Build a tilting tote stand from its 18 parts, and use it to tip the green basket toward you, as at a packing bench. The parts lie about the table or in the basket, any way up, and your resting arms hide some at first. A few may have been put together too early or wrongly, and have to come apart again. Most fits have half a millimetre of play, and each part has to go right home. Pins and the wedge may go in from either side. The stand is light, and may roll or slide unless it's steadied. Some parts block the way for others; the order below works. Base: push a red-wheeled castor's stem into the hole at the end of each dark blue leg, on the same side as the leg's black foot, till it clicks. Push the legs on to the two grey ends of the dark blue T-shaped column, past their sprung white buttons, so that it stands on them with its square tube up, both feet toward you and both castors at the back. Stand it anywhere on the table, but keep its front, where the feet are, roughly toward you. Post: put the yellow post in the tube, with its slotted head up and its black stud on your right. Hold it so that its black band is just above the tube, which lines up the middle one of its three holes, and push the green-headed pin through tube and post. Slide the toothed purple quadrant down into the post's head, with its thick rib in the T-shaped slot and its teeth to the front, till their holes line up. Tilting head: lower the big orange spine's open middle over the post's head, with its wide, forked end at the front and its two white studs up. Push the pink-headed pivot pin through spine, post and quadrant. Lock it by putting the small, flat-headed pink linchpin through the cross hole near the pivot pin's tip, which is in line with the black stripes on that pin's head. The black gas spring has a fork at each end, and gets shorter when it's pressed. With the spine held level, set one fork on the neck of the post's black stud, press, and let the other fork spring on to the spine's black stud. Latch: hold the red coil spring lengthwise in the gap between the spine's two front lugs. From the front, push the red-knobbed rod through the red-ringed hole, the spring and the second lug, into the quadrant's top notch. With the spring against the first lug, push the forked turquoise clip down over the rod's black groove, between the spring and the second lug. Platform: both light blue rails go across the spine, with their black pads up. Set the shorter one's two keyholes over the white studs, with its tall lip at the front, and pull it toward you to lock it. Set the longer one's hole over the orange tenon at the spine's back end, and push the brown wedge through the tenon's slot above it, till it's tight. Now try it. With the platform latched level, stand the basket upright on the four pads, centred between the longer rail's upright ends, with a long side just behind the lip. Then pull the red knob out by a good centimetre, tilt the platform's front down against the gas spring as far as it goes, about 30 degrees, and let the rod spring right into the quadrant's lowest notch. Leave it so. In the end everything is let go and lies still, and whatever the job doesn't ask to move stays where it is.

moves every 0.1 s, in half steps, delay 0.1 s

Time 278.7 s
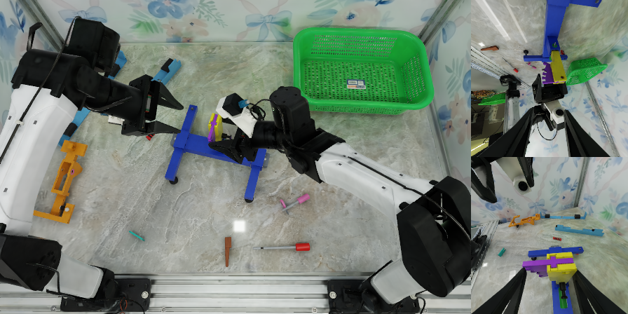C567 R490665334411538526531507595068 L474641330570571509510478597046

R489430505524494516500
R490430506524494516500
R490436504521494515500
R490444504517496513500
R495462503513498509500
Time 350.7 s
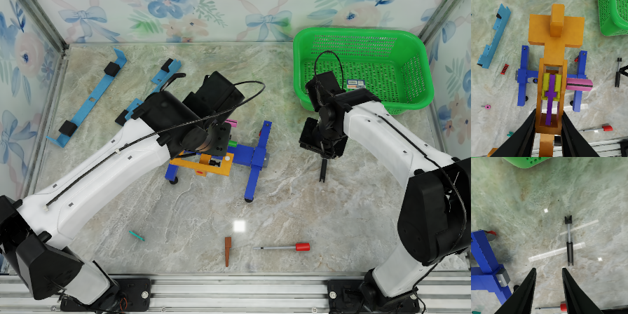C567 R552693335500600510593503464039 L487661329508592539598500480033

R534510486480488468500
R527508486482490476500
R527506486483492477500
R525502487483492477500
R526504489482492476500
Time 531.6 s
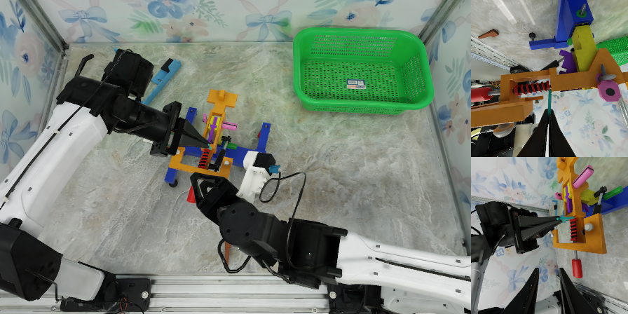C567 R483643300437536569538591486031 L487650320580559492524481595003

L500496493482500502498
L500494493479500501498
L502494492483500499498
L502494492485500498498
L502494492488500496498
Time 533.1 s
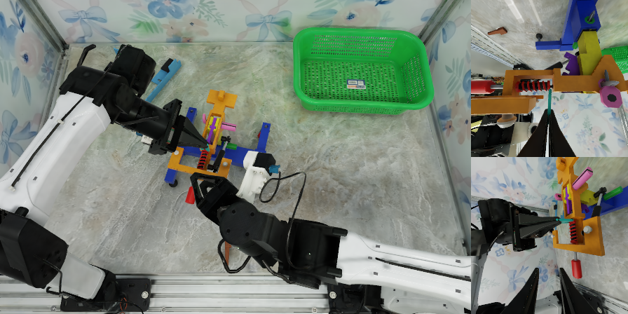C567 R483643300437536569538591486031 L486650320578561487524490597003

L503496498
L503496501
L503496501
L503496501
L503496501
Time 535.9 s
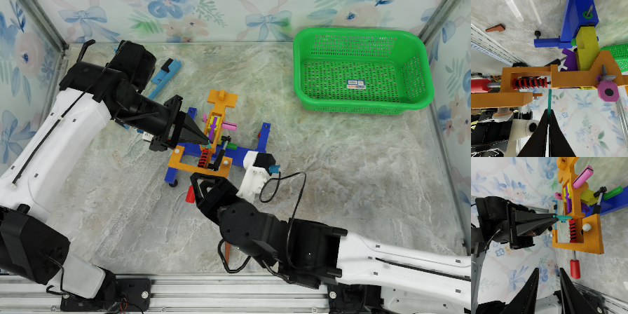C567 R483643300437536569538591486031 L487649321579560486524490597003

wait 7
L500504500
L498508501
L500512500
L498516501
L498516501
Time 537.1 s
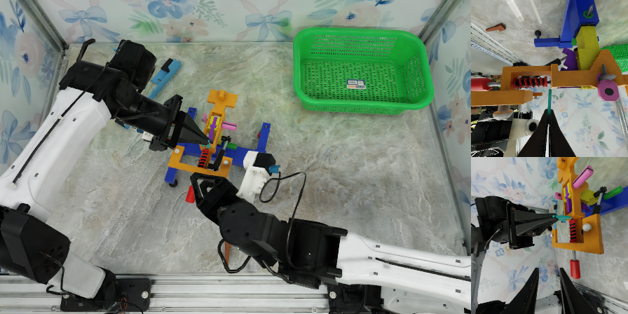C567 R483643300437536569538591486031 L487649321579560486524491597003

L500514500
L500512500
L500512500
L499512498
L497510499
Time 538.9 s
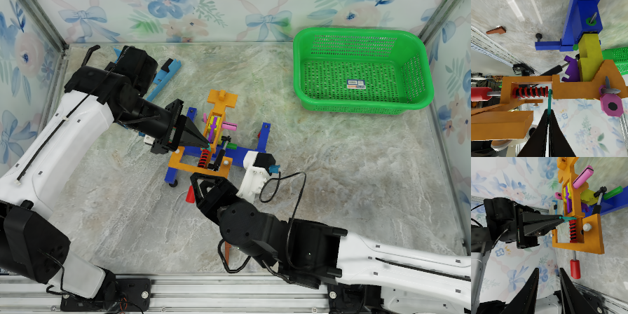C567 R483643300437536569538591486031 L487652321579559485524492597003

L497492495
L497492495
L499492494
L499494494
L500498496
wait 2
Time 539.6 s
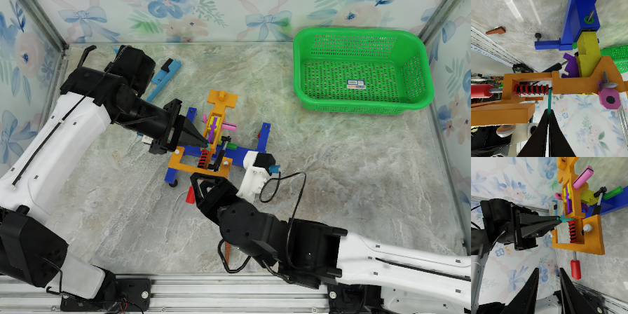C567 R483643300437536569538591486031 L486651320579560487524490597003

hold
L503504493
L505506492
L506508494
L502508496
L502506496
L502506496
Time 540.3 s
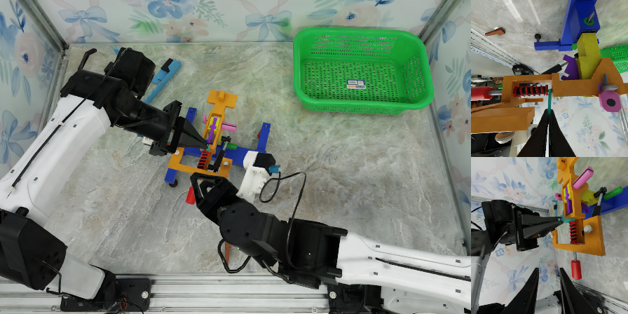C567 R483643300437536569538591486031 L486652320579560487524489596003

L502506496
L502506496
L502506496
L502504496
L501504497
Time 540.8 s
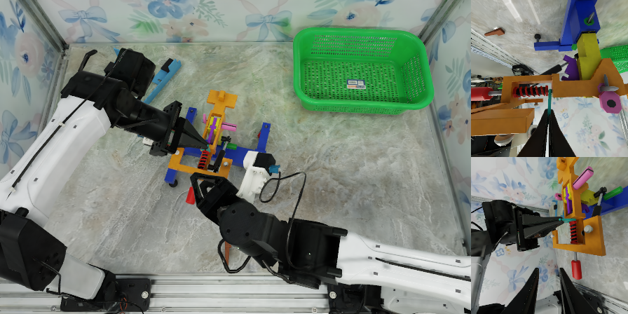C567 R483643300437536569538591486031 L486652320579559488523489597003

L501504497
L501504497
L501504497
L501502497
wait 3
L501506497
L502508499
L502512499
L500514500
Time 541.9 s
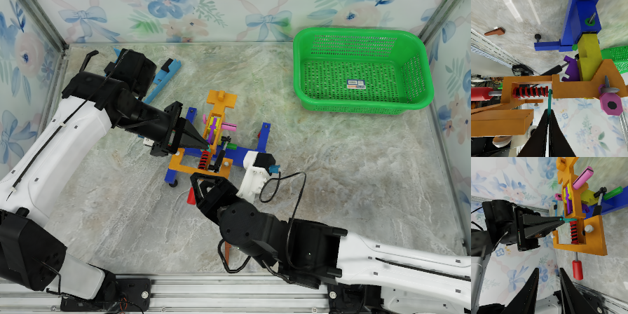C567 R483643300437536569538591486031 L487652320579560488523489597003

L500514500
L500518500
L498518501
L498516501
L498516501
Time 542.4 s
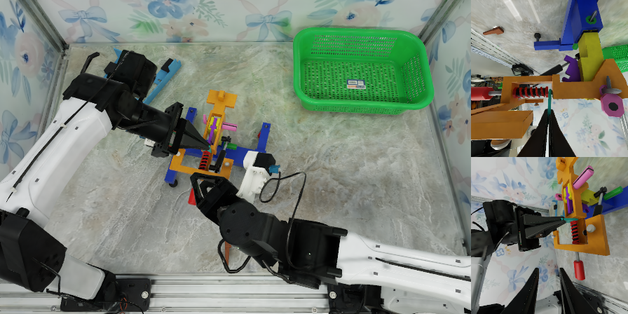C567 R483643300437536569538591486031 L487652320580559488523489597003

L498516501
L498518501
L497516502
L497516502
L497516502
L497516502
L497516502
L497516502
L497516502
L497516502
L497516502
L497516502
L497516502
L497516502
L497516502
L497516502
L497516502
L497516502
L497516502
L497516502
L497516502
L497516502
L497516502
L497516502
L497516502
L495512503
L494510506
L494510509
L495510510
L495510510
L495510510
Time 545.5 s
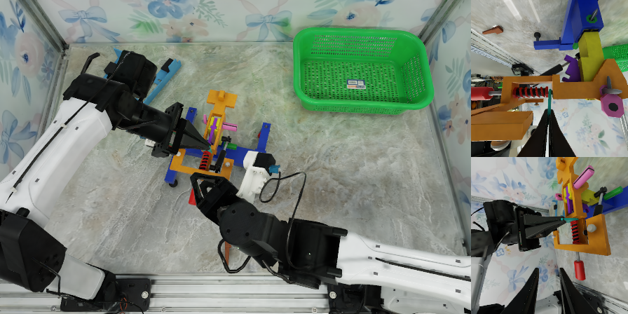C567 R483643300437536569538591486031 L487652320580558487523489597003

L495510510
L495510510
L495510510
L496508509
L497508507
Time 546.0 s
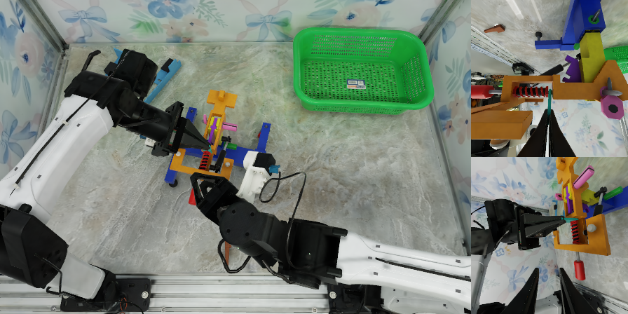C567 R483643300437536569538591486031 L487652320580558486523491597003

L499508506
L499508506
L499508506
L497508507
L499508506
L499508506
L499508506
L497508507
L499508506
L499508506
L499508506
L499508506
L499508506
L499508506
L499508506
L499508506
L499508506
L499508506
L499508506
L499508506
L499508506
L499508506
L499508506
L499508506
L495510503497496502498
L493514500492494503498
L493518504492494503498
L491524508492494505498
L494528509494496509498
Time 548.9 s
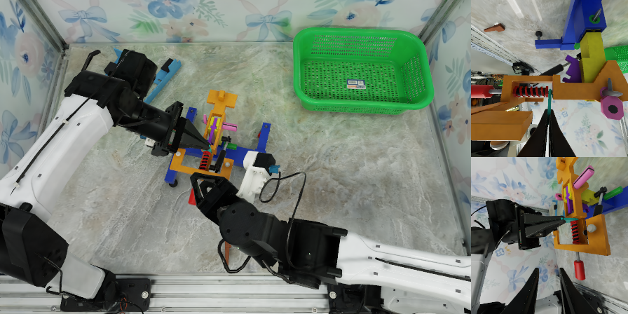C567 R483643300437536569538591486031 L487652320581557485523492597003

L495532508494498513498
L498532504495498515498
L498532501498498515498
L496534498498496515498
L496536493498496515498
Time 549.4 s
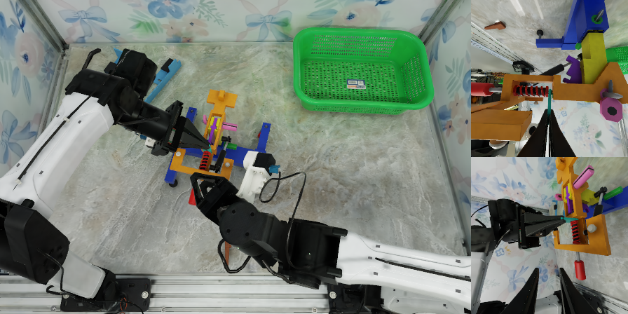C567 R483643300437536569538591486031 L487652320581556484523494597003

L492538498500496514498
L489542505499496513498
L489540505497496514498
L490540504495496515498
L490540504495496515498
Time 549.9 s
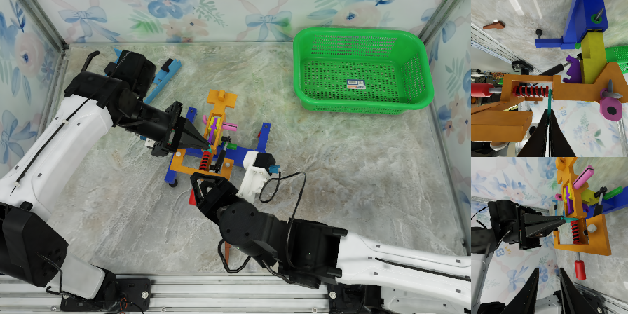C567 R483643300437536569538591486031 L487652320582556485522493597003

L492534503497496511498
L495526503498498508498
L497522502500498507498
L499516503500498507498
L499516503500498507498
L499518503500498507498
L499518503500498507498
L499518503500498507498
L499518503500498507498
L499518503500498507498
L499518503500498507498
L499518503500498507498
L499518503500498507498
L499518503500498507498
L499518503500498507498
L499518503500498507498
L499518503500498507498
L499518503500498507498
L499518503500498507498
L499518503500498507498
L499518503500498507498
L499518503500498507498
L499518503500498507498
L499518503500498507498
L499518503500498507498
L499518503500498507498
L499518503500498507498
L499518503500498507498
L499518503500498507498
L499518503500498507498
L499518503500498507498
L499518503500498507498
R493520485501510490488 L500514500500498507498
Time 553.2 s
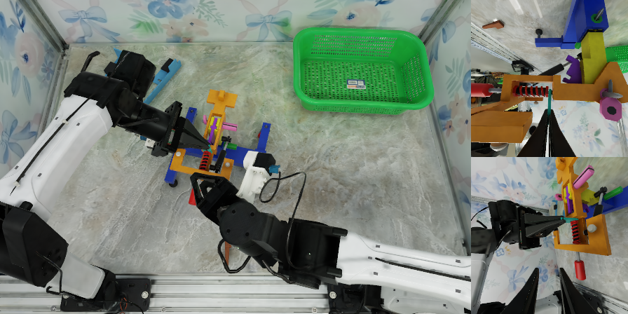C567 R483643300437536569538591486031 L487652320582555485522493597003

R485542472503518479488 L502510499500500507498
R479560463507526470482 L502508499500500507498
R486560471511530469489 L502504499498500508498
R503540489514530477495 L502504499498500508498
R510526496515528483493 L502502499499500506498
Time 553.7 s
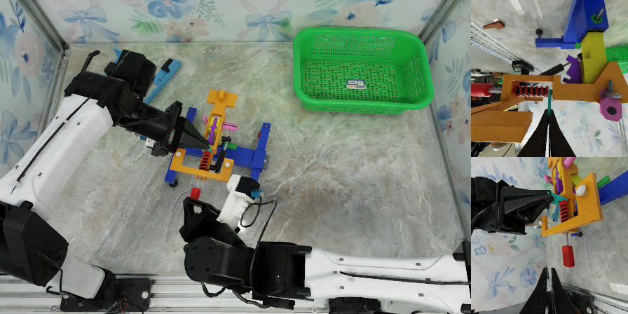C567 R477653292447543573550585486007 L487652320582556485522493597003

R509518499516524488493
R505516497517520489500 L502500499
R502518496514518489500
R503512498514516492500 L502498499
R503506501512514493500 L502498499499500506498
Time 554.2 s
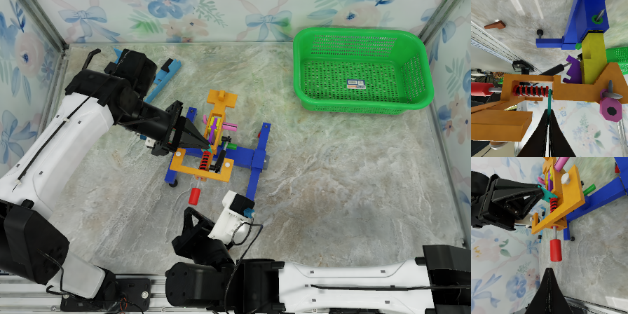C567 R477659289458541581556582488000 L487652320581556484523494597003

R506506506512512493500
R507506512512512493500
R508510514512510493500
R506508513510510494500
R506504510508508495500
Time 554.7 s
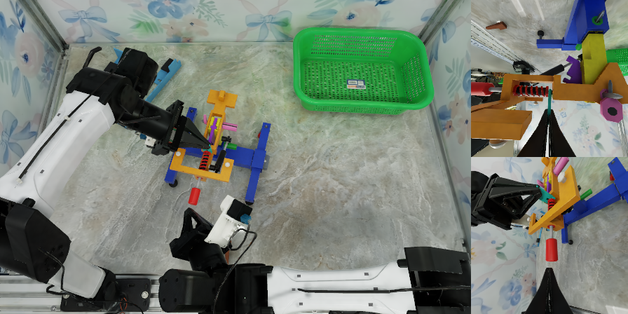C567 R477661290463538585558581489000 L487652320580558484523495597003

R508504509508506495500
R507502507507504496500
R507502507506504494500
R509506506506504494500
R509508506503504493500
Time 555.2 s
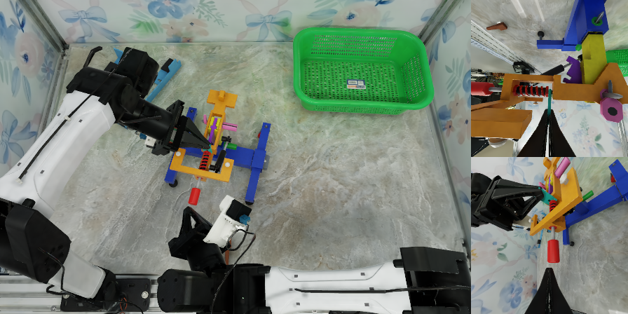C567 R476660290463536586558581490000 L487652320580558484523495597003

R508508505503504493500
R506508501
R504506500
R503502501
hold
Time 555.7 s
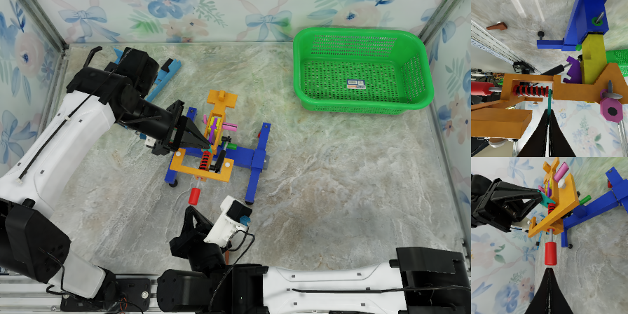C567 R477661291466536587560580491000 L487652320580558484523495597003

hold
hold
hold
hold
hold
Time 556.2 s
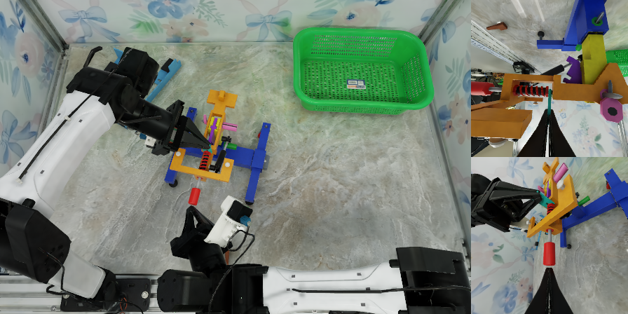C567 R478662291466536587561579491000 L487652320580558484523495597003

R498500504 L501500497504500500498
R497502507502500503500 L501500497510498501498
R497502511 L500500496507498500498
R499502510 L500500496
R502502511503500501500 L499502494497500499498
R504502510503502501500 L499502491494500499498
R503500508 L498502489493500500498
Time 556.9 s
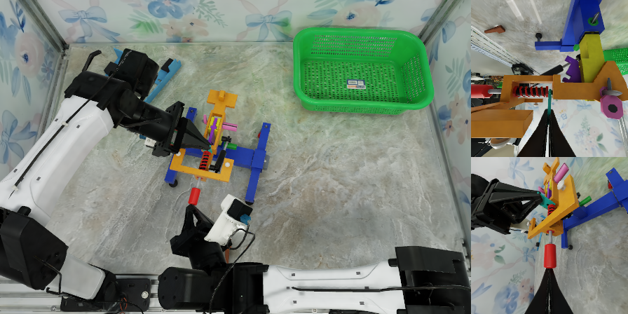C567 R477661292466535587559580491000 L487652320579560487522492597003

R505500508 L497502488493500500498
R505500508 L498502489493500500498
R505502508 L498502489493500500498
R505502508 L498502489493500500498
R505500508 L498502489493500500498
R505500508 L498502489493500500498
R505500508 L498502489493500500498
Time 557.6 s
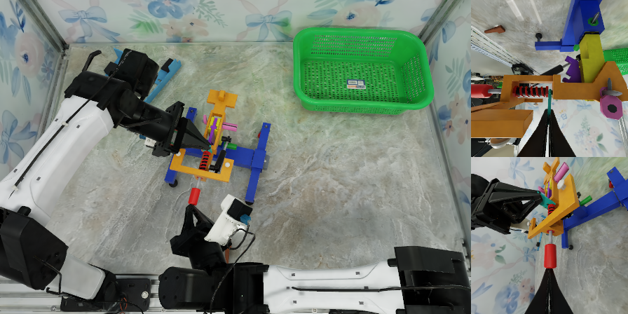C567 R477662292466534587559580492000 L487653320579560487522492597003

R505500508 L498502489493500500498
R506500506 L499494491
R506500506 L499494491
R506500506 L499494491
R506500506 L499494491
R506500506 L499494491
R506500506 L500494493
R506500506 L500494493
R506500506 L500494493
R505500504 L500494493
R505500504 L500494493
R505500504 L500494493
R505500504 L500494493
R505500504 L500494493
R505500504 L500494493
R505500504 L500494493
R505500504 L500494493
R505500504 L500494493
R505500504 L500494493
R505500504 L500494493
R505500504 L500494493
R505500504 L500494493
R505500504 L500494493
R505500504 L500494493
R505500504 L500494493
R505500504 L500494493
R505500504 L500494493
R503500501 L500496496
R502500499 L497498499498500497498
R500502496501500497500 L498500504
R499502494 L499502506
R499502494 L498508504
R500502496 L498516504498502501498
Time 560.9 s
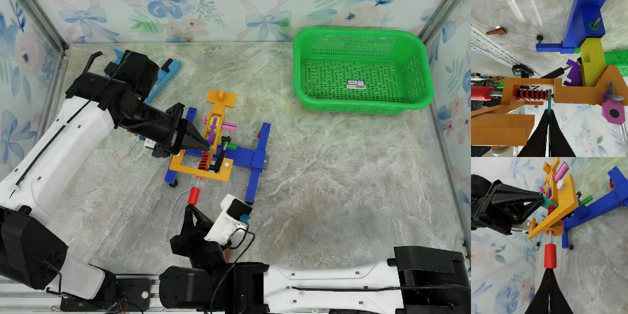C567 R477662292465534587559581492000 L487654320579560487522493597003

R500500496 L497520502
R499500494 L495522503498502504498
R497500495 L495524503
R497500495 L496524505
R498500497 L495524503
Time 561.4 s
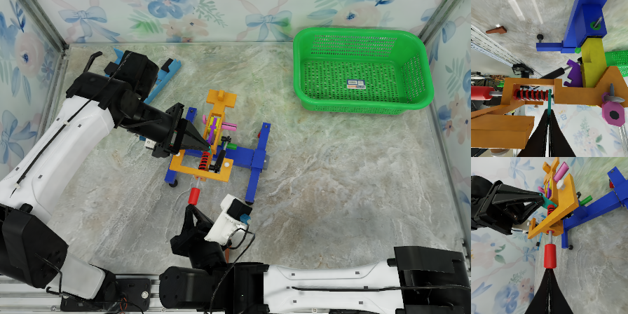C567 R477662292465534587559580492000 L487654320579559486522494597003

R498500497 L493524504
R496498498 L496518505500500504498
R496498498 L498512504501500502498
R496498498 L498510504503500501498
R496498498 L499506506502500499498
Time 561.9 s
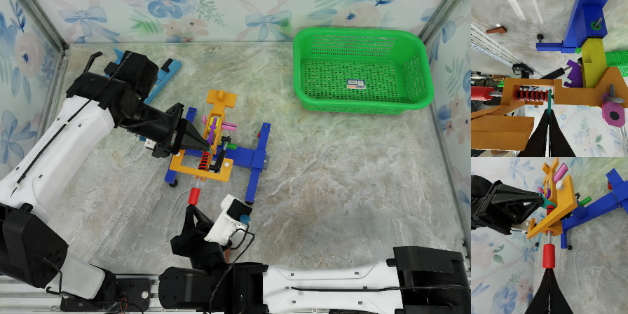C567 R477662292466535588560579492000 L487654320579559486522494597003

R496498498 L499506506
R496498498 L499506506
R496498498 L499506506
R496498498 L499506506
R496498498 L499506506
R496498498 L499506503
R496498498 L500506504
L499506503
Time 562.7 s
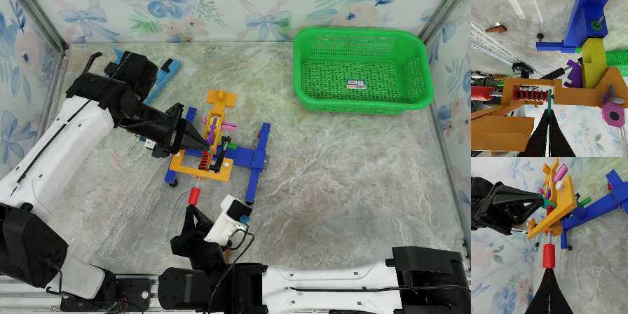C567 R477662292467534588560579492000 L487654320580558486522494597003

L499504506
L499504503
L499504503
L499502503
L499502503
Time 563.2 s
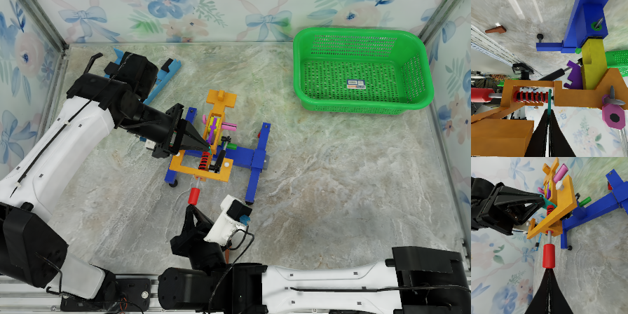C567 R477662292466534588560580492000 L487654320580558486522494597003

L499502503
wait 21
R501500490 L501498502502500499515
R502498485 L501498502502500499515
R504498481 L501498502502500499512
R503498486
R504496483 L500498496
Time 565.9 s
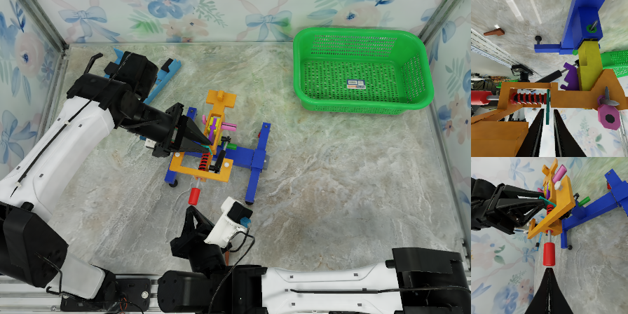C567 R478662291467534588559580492000 L487655321580559487522492597016

R504496483 L500498496
R503496479 L500498496
R503496479 L500498496
R503496486 L500498496
R504498491 L500498496
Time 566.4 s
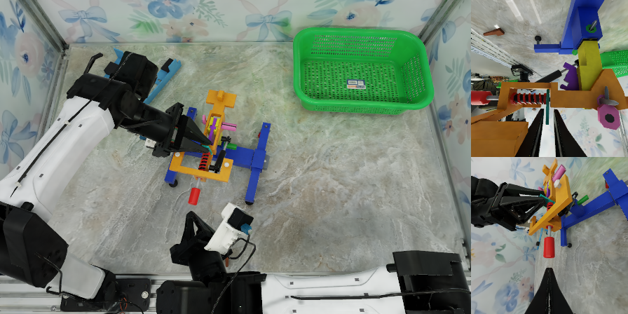C567 R478661288467534588559580492000 L487655321580559487522492597017

R504498495 L500498496
R501498494 L500498496
R501498494 L500498496
R501498494
R501498494
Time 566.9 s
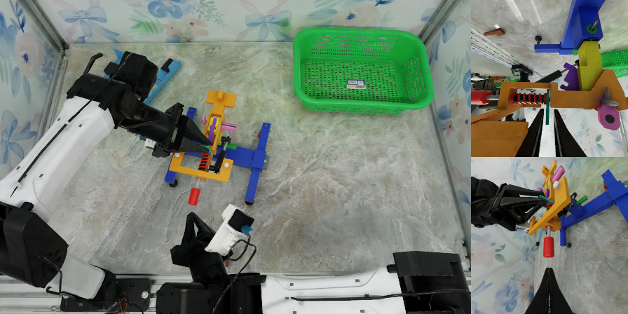C567 R478661287467534588560580491000 L487655321580559487522492597017

hold
hold
hold
hold
hold
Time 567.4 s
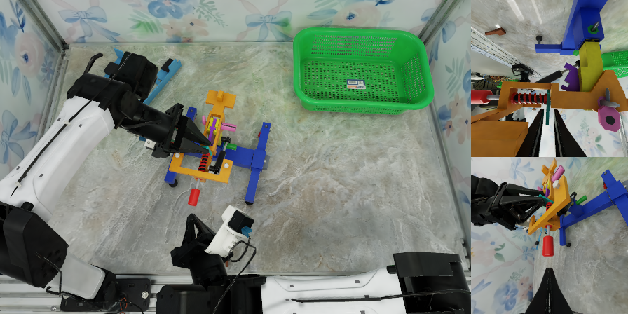C567 R478662287467534588560579492000 L487655320579559486522493597017

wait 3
L482474504
L461448510
L446438520508500505516
L441436537524500508515
L439452543536500515528
L437466551544500522521
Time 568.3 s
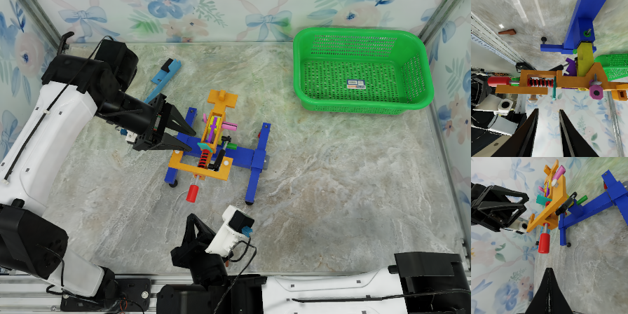C567 R478661287467534588560580492000 L478647321577562486521496598037

L433480559547500527524
L432486564550502530514
L425500568550502535507
L418510573547502537500
L426514570542502533500
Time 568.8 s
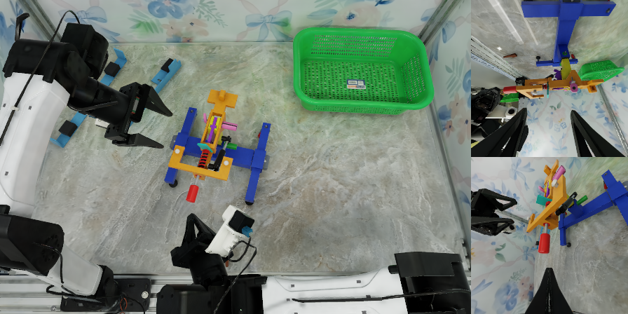C567 R478661287467534588560580492000 L465644326566575497522484596065

L427520572542502533500
L425526573540504534500
L420534576540504534500
L439526571538502526500
L437532573537502529500
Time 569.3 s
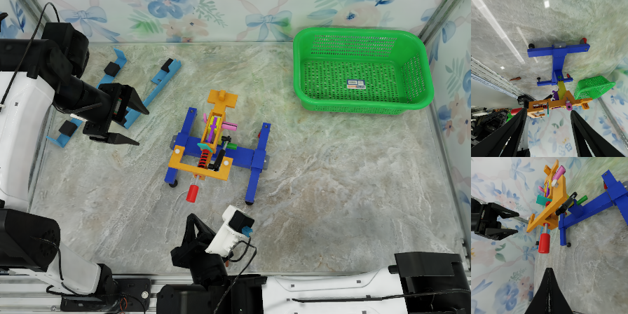C567 R478661287467534588560580492000 L450652330550587504526480594065

L433532577539504532500
L422536582541504536500
L414536585540502538500
L412538586540502541500
L411536588541502543500
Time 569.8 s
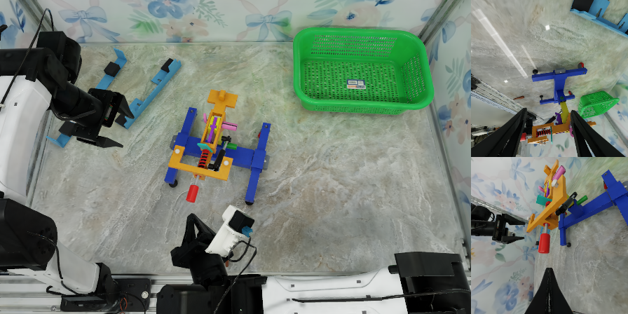C567 R478661287467534588560580492000 L440660334536593508531480593065

L410536589539504544500
L406534592539504544500
L403534594538502545500
L401536595536502546500
L401536595534502547500
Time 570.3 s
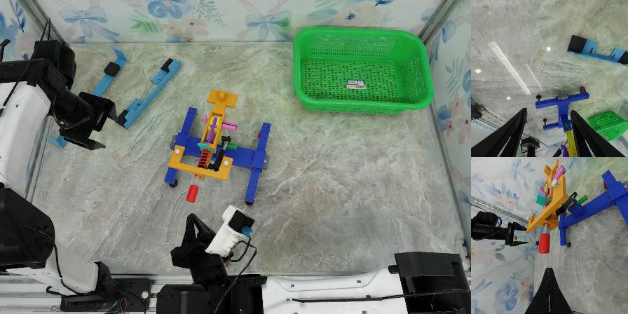C567 R478661287467534588560580492000 L425672339514598513537483591065

L400534596532502548500
L398532594531500549500
L396530593531500549500
L395530592529500550500
L393528593529500550500
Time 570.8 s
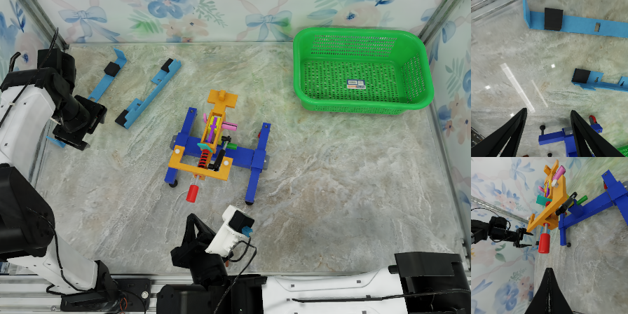C567 R478661287467534588560580492000 L412682343495599514542489590065

L393526593526500550500
L396520591525498548500
L415506584525498541500
L424500578526498538500
L431494574526498533500
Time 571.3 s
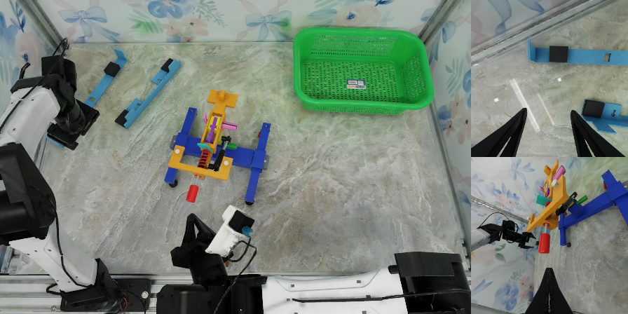C567 R478661287467534588560580492000 L398692349474596513544499590065

L430496570525498532500
L434496565522498531500
L442492562522498528500
L449488562523498526500
L453486560524498523500
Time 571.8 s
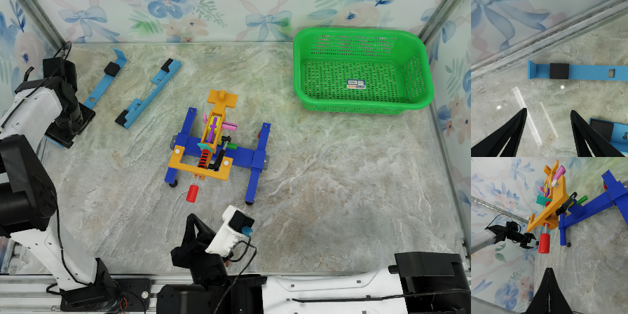C567 R478661287467534588560580492000 L392696351466593513544504590065

L452488559524498523500
L452488559523496521500
L453488557521496522500
L458484554522498520500
L464476556523498518500
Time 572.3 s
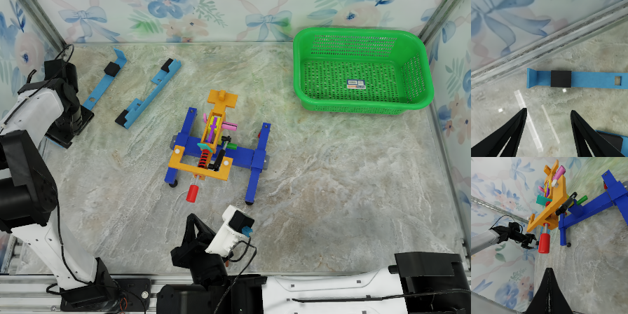C567 R478661287467534588560580492000 L389698352461592512544507590065

L467470556527498516500
L468470555527498516500
L468470555526498515500
L470472554526498515500
L472474550523498514500
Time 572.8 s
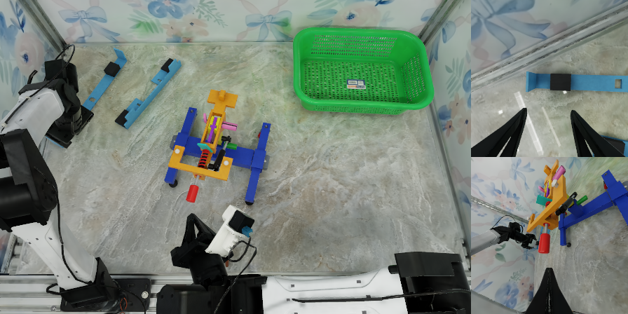C567 R478661287467534588560580492000 L388698353459590513544507590065

L479476546521498511500
L487480539519498507500
L491486531514500503500
L496494519508500502500
L499498510
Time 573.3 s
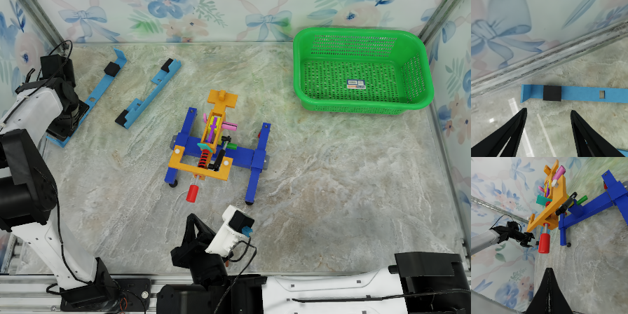C567 R478661287467534588560580492000 L385695358454587520543502590065

hold
hold
hold
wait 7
L496524500499500498496
L490540504499500498495
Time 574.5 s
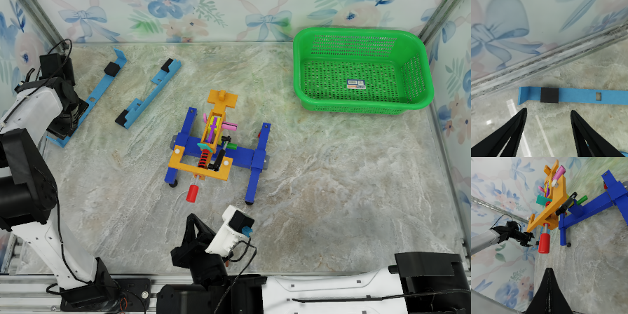C567 R478661287467534588560580492000 L384695360454586521543501590065

L489546505
L488546503
L489540502
L490534504
L492532503
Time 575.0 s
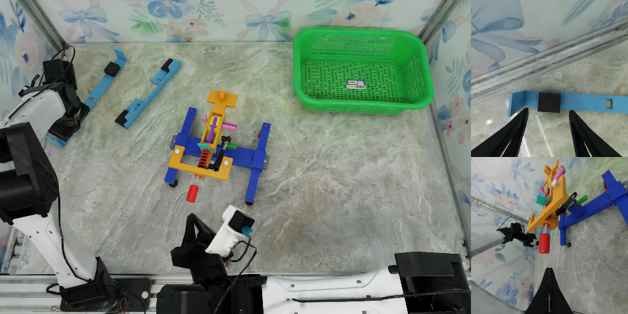C567 R478661287467534588560580492000 L382702361454586520542501591061

L496524500
L496524498
L494524499
L494526499
L493530497
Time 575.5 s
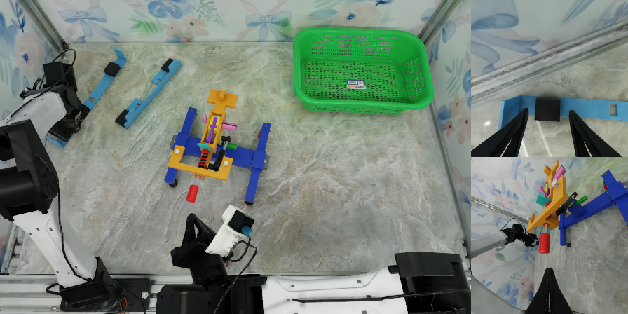C567 R478661287467534588560580492000 L381705362453586521542501591061

L496524498
L499516498
L502512496
L502512496
L502512496
